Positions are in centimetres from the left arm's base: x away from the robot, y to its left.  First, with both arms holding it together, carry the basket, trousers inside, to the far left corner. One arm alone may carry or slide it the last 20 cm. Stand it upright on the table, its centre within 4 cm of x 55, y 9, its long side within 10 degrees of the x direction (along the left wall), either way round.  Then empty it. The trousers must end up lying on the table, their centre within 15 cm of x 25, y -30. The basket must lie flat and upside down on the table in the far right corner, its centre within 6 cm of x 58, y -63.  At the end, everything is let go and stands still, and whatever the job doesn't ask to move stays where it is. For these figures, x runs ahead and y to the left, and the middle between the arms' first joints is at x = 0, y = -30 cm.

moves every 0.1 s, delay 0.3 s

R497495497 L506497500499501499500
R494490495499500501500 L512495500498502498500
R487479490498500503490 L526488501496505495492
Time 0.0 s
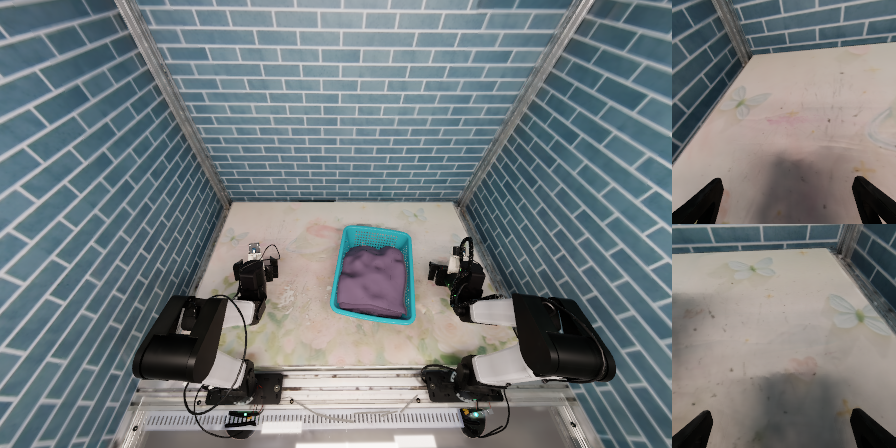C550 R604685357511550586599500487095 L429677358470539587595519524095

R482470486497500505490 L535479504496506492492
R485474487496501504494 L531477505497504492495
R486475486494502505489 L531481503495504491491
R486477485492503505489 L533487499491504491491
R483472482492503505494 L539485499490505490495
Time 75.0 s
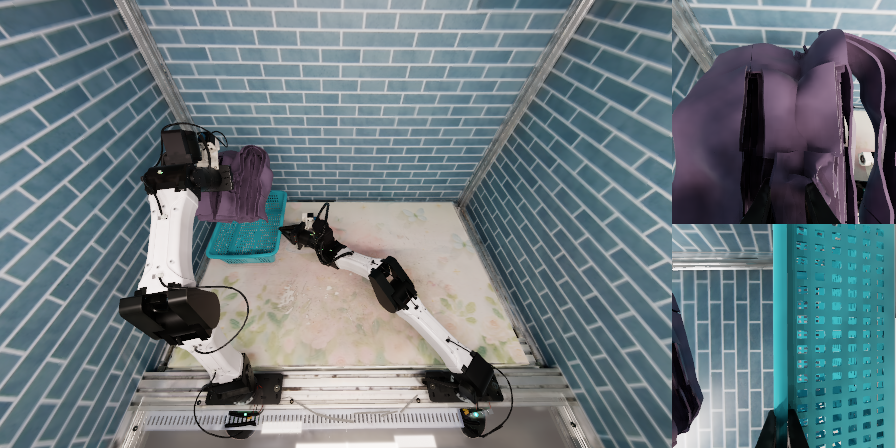C550 R447673388407501538500600498008 L419606386496561579600499506024

L496472507511500503490
L495475507510500502490
L495479507509500502490
L495477507509500502490
L495477507509500502490
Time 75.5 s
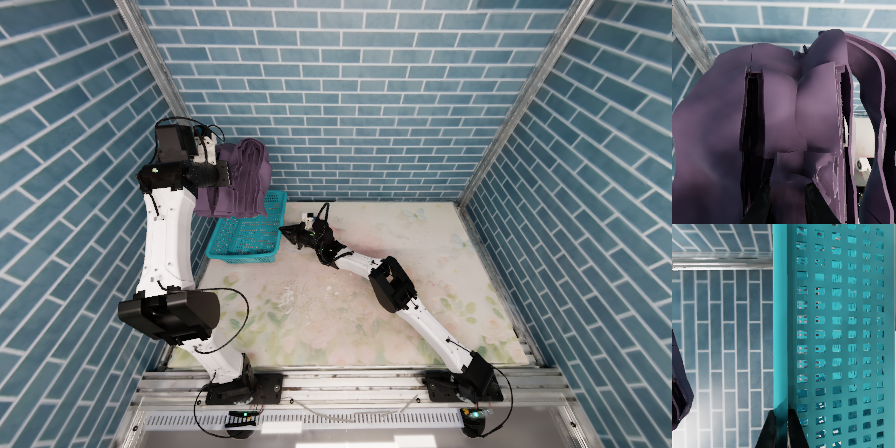C550 R447673388407501538500600498008 L419602386496557582600499505024

L495480507509500502490
L495485508508500502490
L495487509507500502490
L495488509507499502490
L495487509507499502490
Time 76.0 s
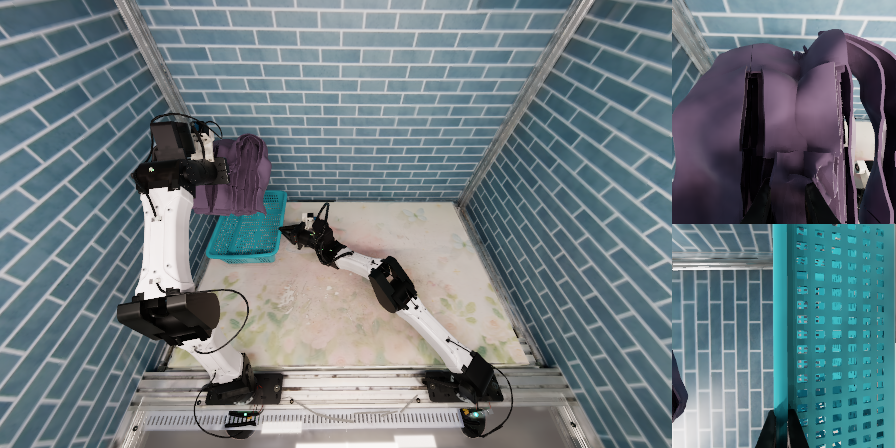C550 R447673388407501538500600498008 L419599385496555583600499505024

L495487509507499502490
L495487509507500502490
L495487509507499502490
L495487509507499502490
L495487509507499502490
L495487509507500502490
L495487509507499502490
L495488508507499502490
L495488509507500502490
L495487508507500502490
L495487508507499502490
L495487508507499502490
L495487509507500502490
L495488509507500502490
L495488508507500502490
L495487509507500502490
L495487509507500502490
L496488509507500502490
L496487509507500502490
L496488509507500502490
R503497499 L496487506507500502490
R506494499 L496487504506500502490
R515487498 L496487498506501502490
R522479497 L496487493505501502490
R534472497 L496487487504502502490
R542468500 L497490485502502502490
R541468501 L498496488501503502490
R543469503502501503493 L499502490499503501490
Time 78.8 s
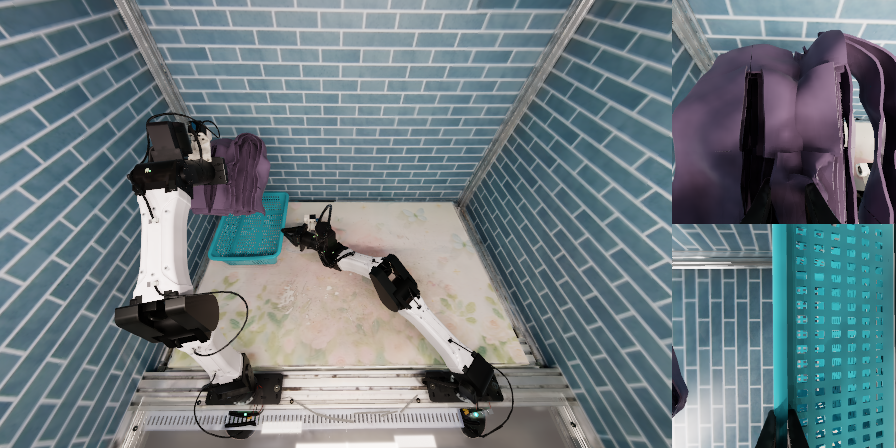C550 R452673386407501537501600498008 L418596383496554584600499505024

R545470502503502504493 L499505491498503501490
R548470501504502505493 L499506491498503501490
R537469502504501505493 L498505494499503501490
R538467503505501505493 L499504493499503502490
R540466502505501505493 L500503493500503502490
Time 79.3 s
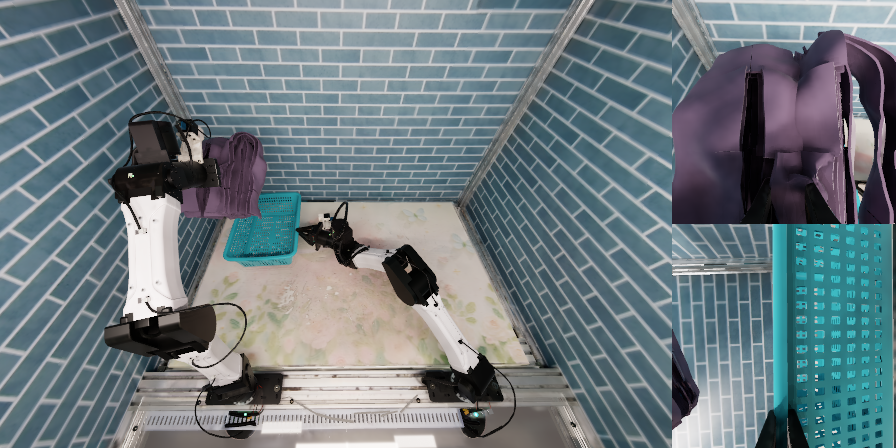C550 R468671385407504536502600495008 L418593376497554584600499504024

R547464500505501505493 L501504492499503502490
R538463501505501505493 L500504495499503501490
R539462502507502506493 L501504495499503501490
R540460500508502506493 L501506495499503501490
R545458497509501506493 L503506493499503501490
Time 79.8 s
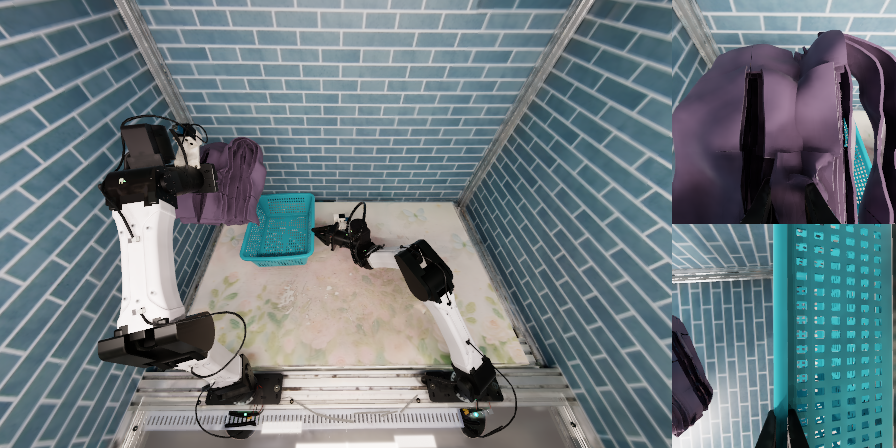C550 R483670385407504536502600493008 L419593371498556583600500502024

R535457499509501506493 L502506495500503501490
R536451498511501505493 L503506495500503501490
R536446495513502505493 L504507496499503501490
R541441492515502504493 L505509495499503501490
R542434492518502503493 L506509494498504501490
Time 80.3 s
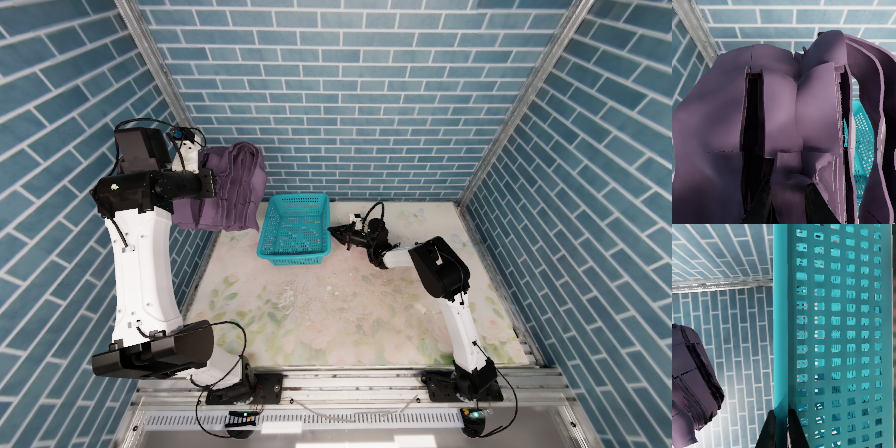C550 R496670386407504538501600492008 L421593366500557582600500501024

R542428492521503502493 L508510493498504501490
R527432493522501503493 L506508499499504501490
R525427491525501502493 L506509499499504501490
R515431492525499503493 L504510503499503501490
R521425487528500501493 L506511500498504501490
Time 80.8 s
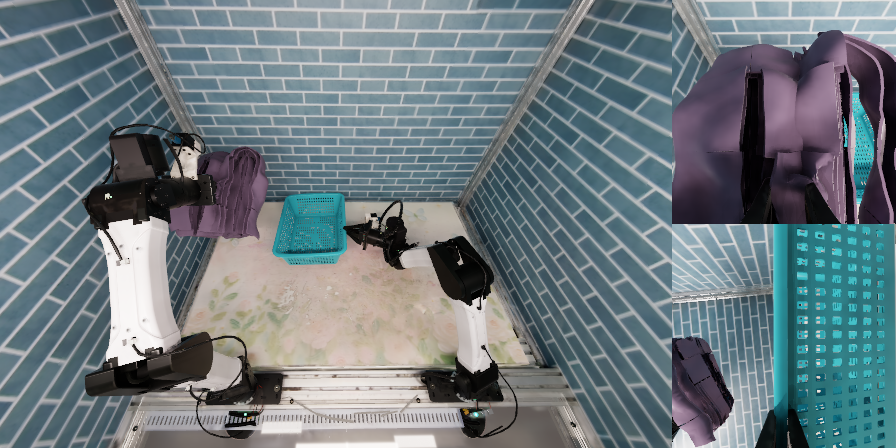C550 R512666384409508542503599489008 L422593360500558581600500500024

R516425490529499503493 L505510503498503500490
R512429492528500503493 L504509505498503500490
R517425492530501502493 L506510502498504500490
R521426489530501501493 L507510500498504501490
R519428490529501501493 L507509501499504501490
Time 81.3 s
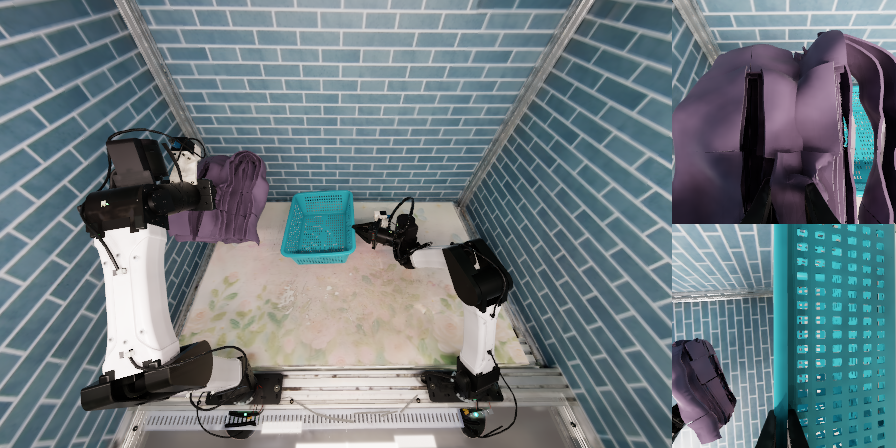C550 R518661382410508543506600493008 L423594357501559581600500499024

R525422491534502499493 L510510497498504501490
R517429492532501500493 L507510501498504501490
R523428487535502497493 L508512498497504500490
R517432489533501498493 L506513501497503500490
R523429486536502495493 L508514497497504500490
